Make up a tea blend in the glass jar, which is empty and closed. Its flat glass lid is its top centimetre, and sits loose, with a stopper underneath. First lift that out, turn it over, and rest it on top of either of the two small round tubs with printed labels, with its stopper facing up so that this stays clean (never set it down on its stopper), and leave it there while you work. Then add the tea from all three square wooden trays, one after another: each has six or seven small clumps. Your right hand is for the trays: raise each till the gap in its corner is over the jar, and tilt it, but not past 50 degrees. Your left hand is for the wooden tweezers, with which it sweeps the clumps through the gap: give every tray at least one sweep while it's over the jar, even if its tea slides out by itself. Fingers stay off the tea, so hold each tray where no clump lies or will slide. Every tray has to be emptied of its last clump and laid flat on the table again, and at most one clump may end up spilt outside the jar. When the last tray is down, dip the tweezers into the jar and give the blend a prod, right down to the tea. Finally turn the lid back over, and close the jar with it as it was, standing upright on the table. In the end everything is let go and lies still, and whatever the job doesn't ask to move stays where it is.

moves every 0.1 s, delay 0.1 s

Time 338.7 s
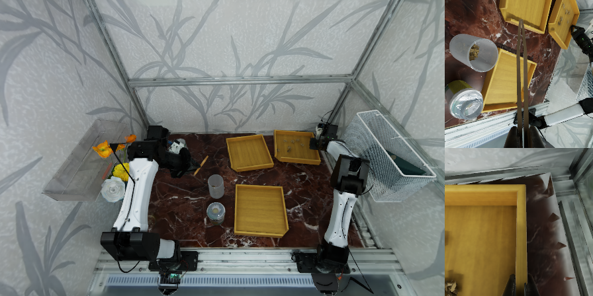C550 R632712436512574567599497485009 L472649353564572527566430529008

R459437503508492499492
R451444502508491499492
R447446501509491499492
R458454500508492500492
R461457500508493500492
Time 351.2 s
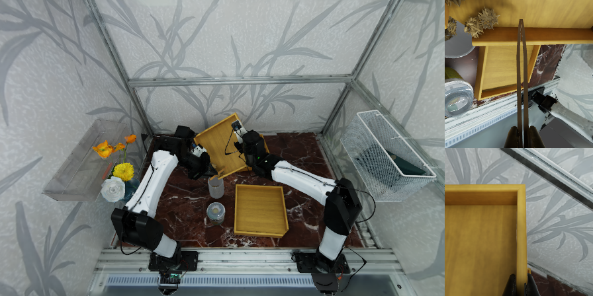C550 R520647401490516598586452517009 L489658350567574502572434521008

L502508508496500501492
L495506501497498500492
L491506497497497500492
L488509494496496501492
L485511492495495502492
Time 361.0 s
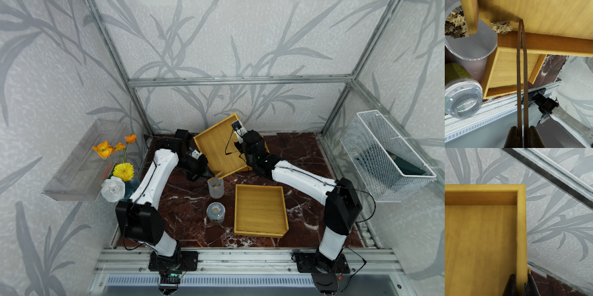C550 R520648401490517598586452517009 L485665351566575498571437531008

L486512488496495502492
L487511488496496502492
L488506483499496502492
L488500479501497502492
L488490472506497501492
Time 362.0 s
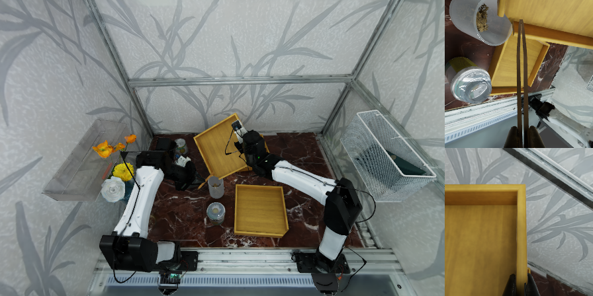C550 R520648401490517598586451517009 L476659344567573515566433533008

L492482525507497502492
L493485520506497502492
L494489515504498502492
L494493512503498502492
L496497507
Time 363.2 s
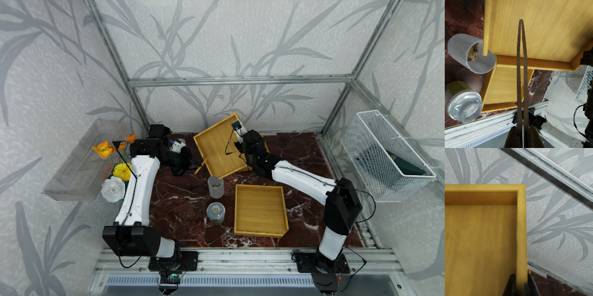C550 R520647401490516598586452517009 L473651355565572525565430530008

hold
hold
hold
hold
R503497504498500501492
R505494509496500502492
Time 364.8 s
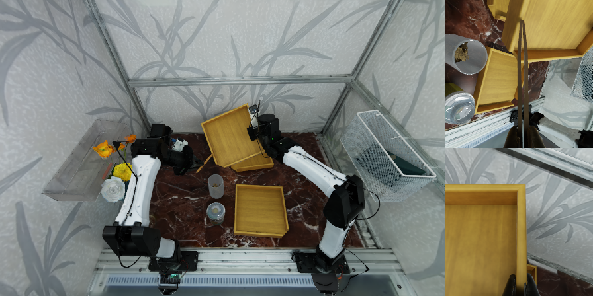C550 R536645414487529595593471522009 L474650355567570525564429528008

R539525505492507496492 L502504498496498499492
R531527501491503499492 L508501497496499496492
R539531504489503501492 L512501496495499495492
R538529503489504501492 L513500496496499494492
R541528503490504501492 L514501496495498494492
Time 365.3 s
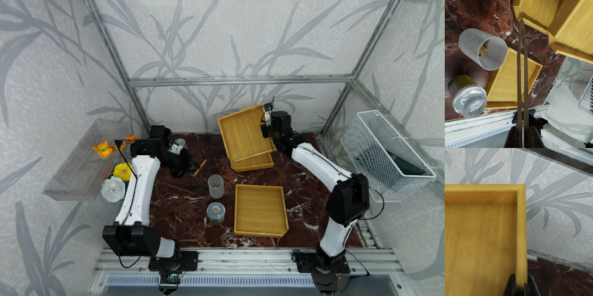C550 R553650420498533594595472512009 L472653354561576523565435540008

R538529502490504502492 L516501494493498493492
R538533502488502503492 L518501494492497493492
R531530500489502503492 L516499495494498493492
R533533501488502503492 L516500495493498494492
R535535502488503503492 L516501495493497494492
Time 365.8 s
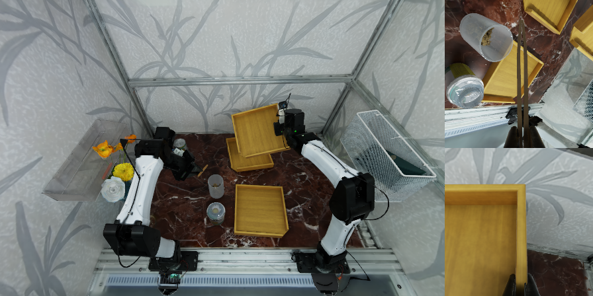C550 R570653424504538592597477505009 L474656351561577518561439551008

R538539504487503504492 L517503494491497494492
R529538503487502503492 L516502495492497494492
R531542504487502504492 L515501496493497494492
R532544505486502504492 L515502497493497494492
R535544507487502505492 L516503497492497494492
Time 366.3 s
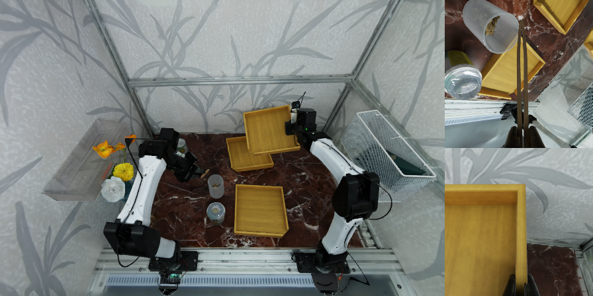C550 R583658426507544590598481501009 L477657350561578514557444561008

R526538505488501504492 L515502498494499494492
R529538505488502504492 L514502499494499494492
R530538504488502505492 L514503499494499494492
R532541506488502506492 L515503499493499495492
R525540503489501505492 L514502499495500495492
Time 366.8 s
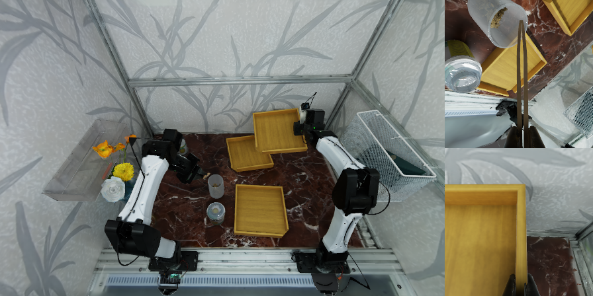C550 R597666430510550586599487497009 L479659348561578510553450569008

R528543503488501505492 L513501499495500495492
R529545503488501505492 L512500499496500495492
R531546505488501506492 L513501498496500495492
R523542502488501505492 L513500499497501495492
R525544501488501506492 L512500499497501495492
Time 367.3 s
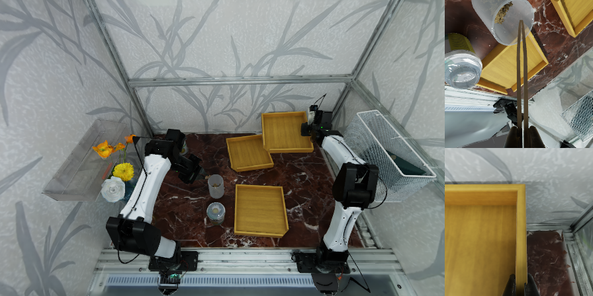C550 R609674433512554583599490492009 L480660348561579508551453572008

R527545501488502506492 L512501499497501495492
R531547503488502507492 L512501500497501495492
R523545501488501506492 L512500499498501495492
R524549498487501506492 L511500500499502495492
R524551497487501507492 L510499500499502495492
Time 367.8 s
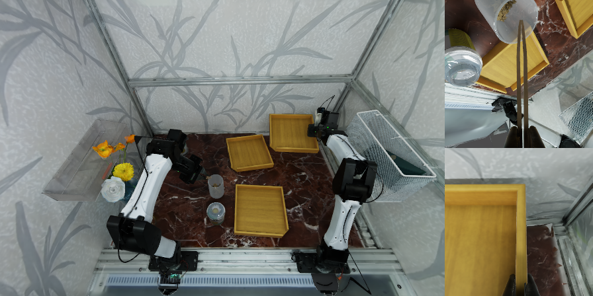C550 R621682437514559580599494487009 L480661348561579507549456575008

R525553499487501507492 L510499500500503495492
R520561498488500507492 L510499500500503495492
R514567496488499506492 L509498500500503495492
R508560493489498505492 L508498501500502495492
R503556494491497504492 L506497501501501496492
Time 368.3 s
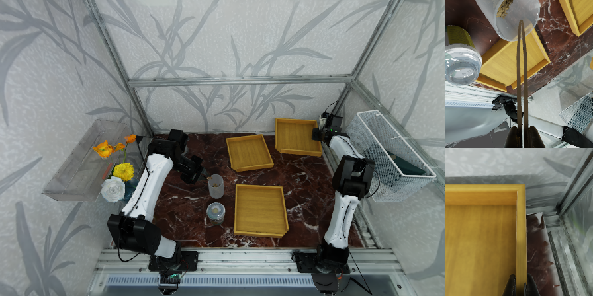C550 R631695439515564575599497484009 L482661348562578505549456575008

R500552494493497503492 L504498500
R497547494494496502492 L502498500
R496550492493497502492 L500498500
R496550491492497503492 L499498499
R496547490492497503492
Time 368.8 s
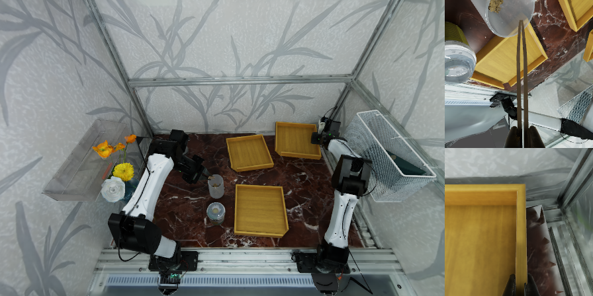C550 R633703440515564575599497483009 L483661348565576505549454574008

R496545489492497503492
R496543489492497503492
R496542489492497503492
R496543488492497503492
R496544487492497503492
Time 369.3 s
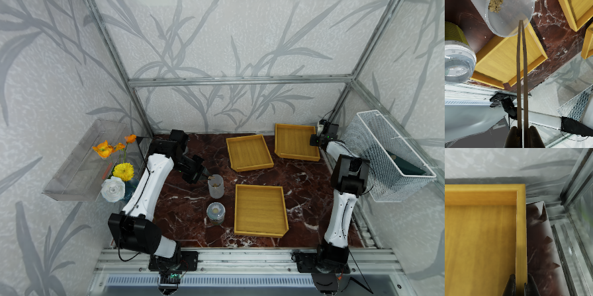C550 R633707441515564575599497483009 L483661348565576505549454574008

R496545487491497503492
R496542488491497503492
R496539487492497503492
R496536487492497503492
R496533487492497503492
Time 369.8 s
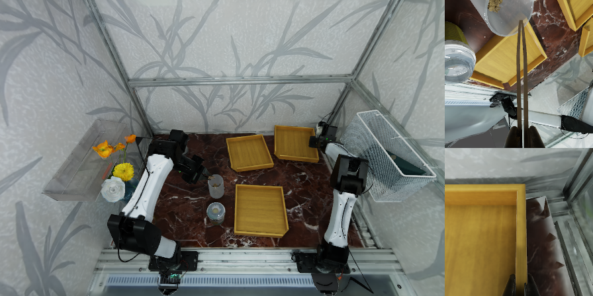C550 R633711441515564575599497483009 L483660348565576505549453574008

R496532487492497503492
R496532487492497503492
R496530488492497502492
R497524491493498501492
R498513494495498501492
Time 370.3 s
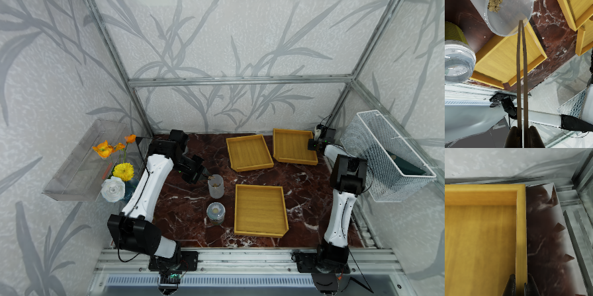C550 R631717439512567573599498486009 L483660348565576505549453574008

R499504496
R500502496
R500501497
hold
hold
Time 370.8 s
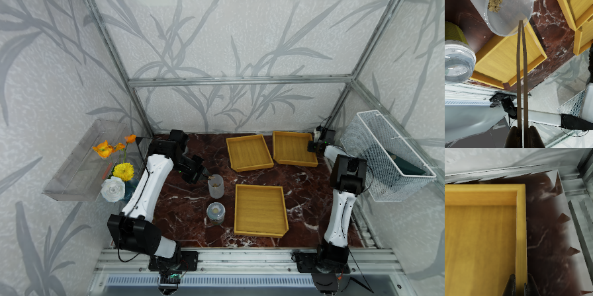C550 R631719438510569571599499486009 L483660348565576505549453574008

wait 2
R500499499500500499522
R500499499500500499522
R500499500500500499518
R502499499
R502499499
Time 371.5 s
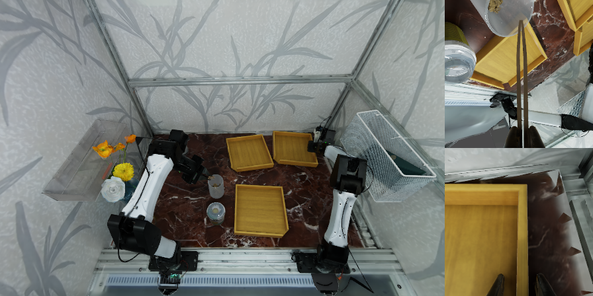C550 R631719438510569571599499487030 L483660348565576505549453574008

hold
R501493500 L501504502498500500492
R501488500 L501508503496500501492
R501476500 L502517506493500501492
R502462501 L502526510489500502492
R503449503 L502533513486500502492
R503440504504501499500 L503536513485500503492
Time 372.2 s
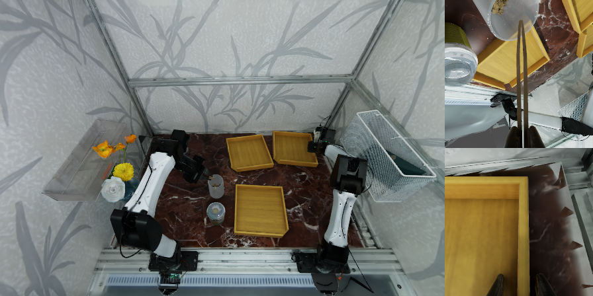C550 R631718436509572569599500487030 L483664349564577501549458576008

R503442503504501499500 L503534512487500502492
R502451501503501499500 L503531511488500502492
R501465499 L502526510490500501492
R501475498 L502523509491500501492
R501481499 L502520509493500501492
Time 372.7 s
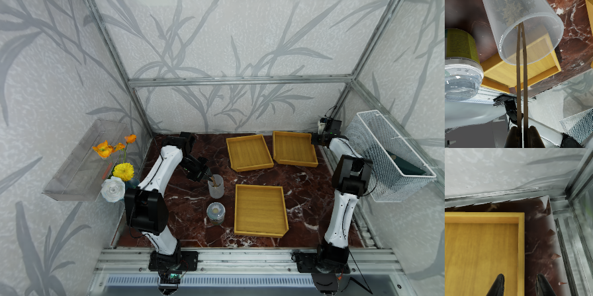C550 R631704438509570571599499487030 L484675354562578489550472582008

R502482500 L502517509494500501492
R502482501 L502517510494500501492
R502483502503501499500 L502516510495500501492
R502482502503501499500 L502512509496500501492
R502482502503501498500 L501511508497500500492
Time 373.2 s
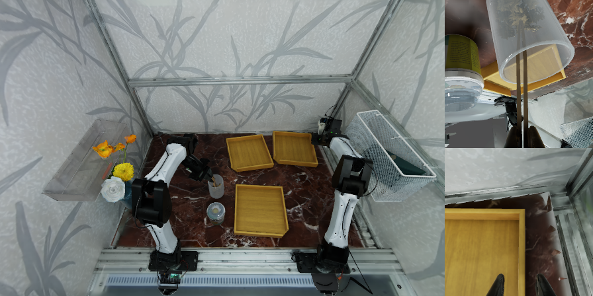C550 R631704437509572569599500487030 L484682356561578483550479584008

R503483502503501498500 L501509508497500500492
R502485502503501499500 L501511507496500500492
R501490502 L502510506496500500492
R501496501 L502512507496500500492
R500502500 L502514508496500500492
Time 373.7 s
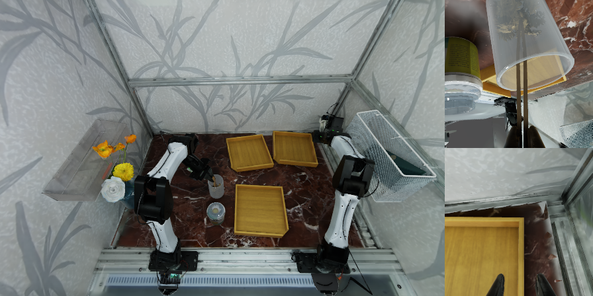C550 R631698438510569572599499487030 L485683357560578481551481584008

R500504500 L502514507496500500492
R500504500 L502514506497500500492
R500504500 L502514506
R500504500 L502514506
R500504500 L502514506
R500504500 L501514506
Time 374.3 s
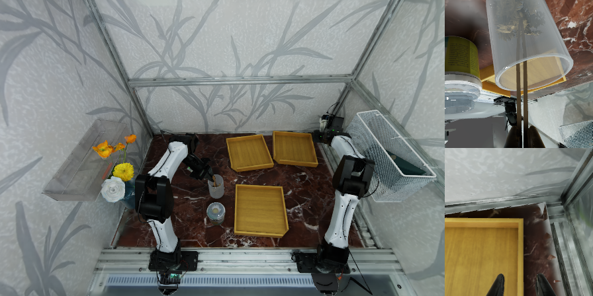C550 R632698438510569572599499487030 L485683357560577481550482585008

R500504500 L501514505
R500503500 L501514504
R500504500 L501514504
R500503500 L501513504
R500503500 L501513504
R500503500 L500514504
R500503500 L500514504
R500503500 L500513504
R500503500 L501513504
R500503500 L501514504
R495502496499499500500 L500508502500501501492
R490502491499498500500 L500502501502501500492
R479501482498495499500 L499491497506501499492
R469496475498492499500 L499479493510501499492
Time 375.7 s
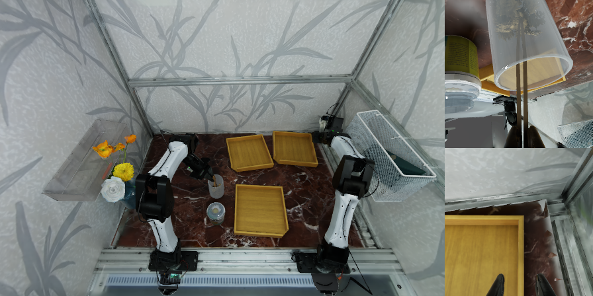C550 R631701436509571570599499487030 L485683358561577480550482585008

R461481475501489498506 L498469491514501498492
R458471478504488496506 L498461488516501498492
R460470479505487496500 L498462486515501498492
R460477477504487497500 L497463484515501498492
R460484475503487498500 L497463484515500497492
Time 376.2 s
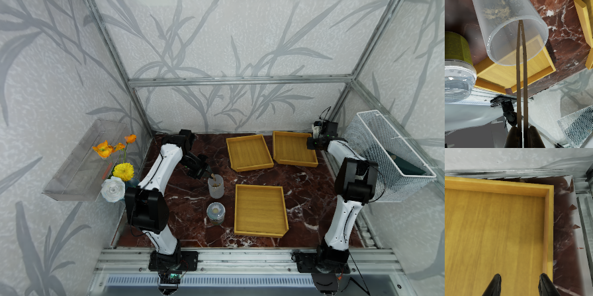C550 R618700425504574567600497497035 L484672356563578494549467580008

R459487473501487498500 L497460483516500497492
R468488481502489499500 L498470487512500498492
R467486482502489499508 L498477491512501499492
R466487478502489499508 L498481495512502500492
R460490471501487499500 L497479495515503500492
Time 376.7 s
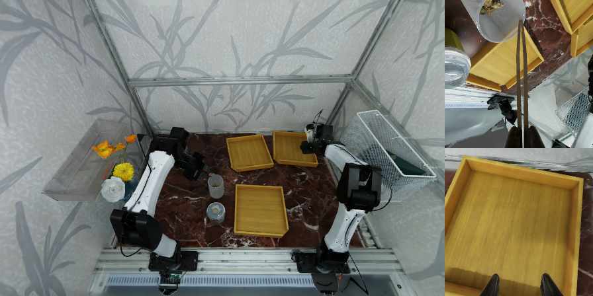C550 R607697416498575566600496508041 L483660351564576506548453574008

R466489478501489499500 L497481496514503500492
R467488479501489500500 L497489502516505502492
R466490476501489500500 L497499508517506504492
R461494468499488500500 L496506513519507506492
R467494474499489500500 L497505510516506505492
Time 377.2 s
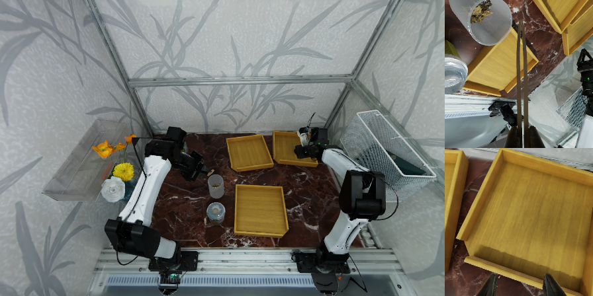C550 R595695407492576565598494519043 L482657351563576515551444565008

R467493475499489500507 L497504512517507505492
R467495472498489499507 L497504515519508506492
R461498464496488499500 L496508517520508507492
R468498471497490499500 L497505514517507506492
R470497471497490499500 L497505516518507507492
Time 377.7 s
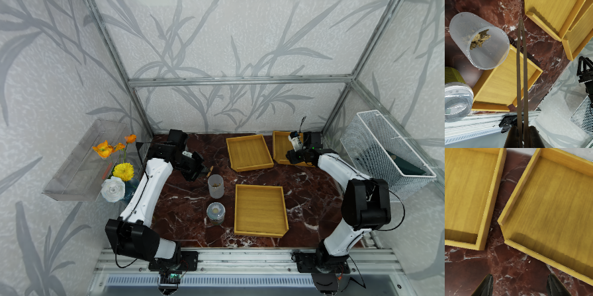C550 R582692398485576563595494531049 L481662355559578521559440554008

R471499469497490499500 L497504519519508507492
R465500463496489498500 L496508521521508508492
R472500470497491498500 L496504518517507507492
R473498471497491498507 L496505520518507508492
R474500470497492498507 L495504523519507508492
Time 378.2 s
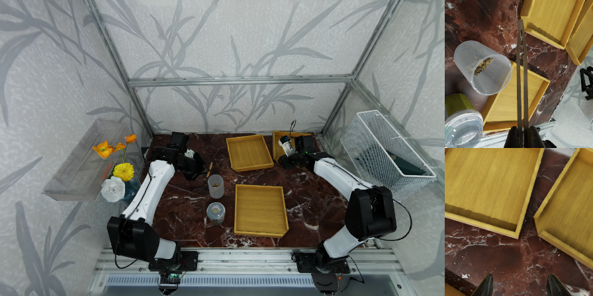C550 R570690390478577559591494542051 L479667360555579528568439541008

R468501463496490498500 L495509526520508510492
R475501469496492498500 L496506521517506508492
R476500470496492498500 L496506524517506508492
R475501469496493498500 L496508527517507509492
R468501464496491498500 L495512530518508511492
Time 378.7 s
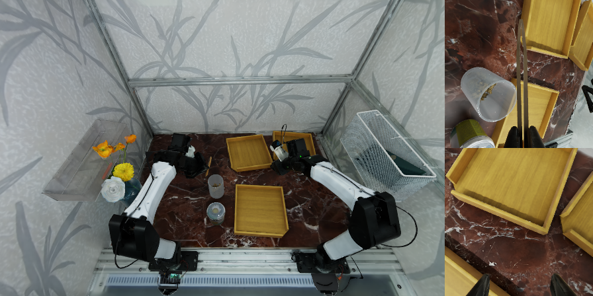C550 R558689380473579555585493552056 L477671367549579538576440526008

R476501469496493499500 L496509525515506509492
R478501470496494499508 L495510526516506510492
R478502469496494498508 L495509528517506510492
R470502464495492498500 L494511533518507512492
R478502470496493498500 L495508527515506510492
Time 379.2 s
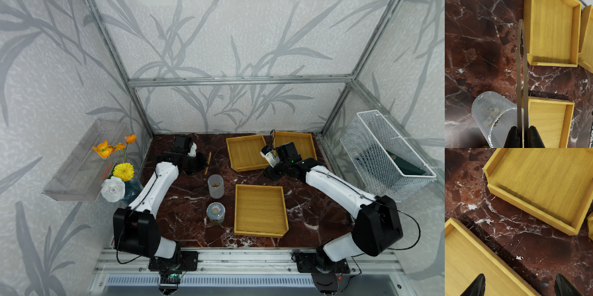C550 R547687371469581550579493561063 L476677374544578544583445514008

R479501471496494498500 L495507529515506510492
R478499471496494498500 L494507530516506511492
R470496466497492499500 L493510534517506513492
R478494473498494500500 L494508527514505510492
R478491476498495500518 L494507529515505511492
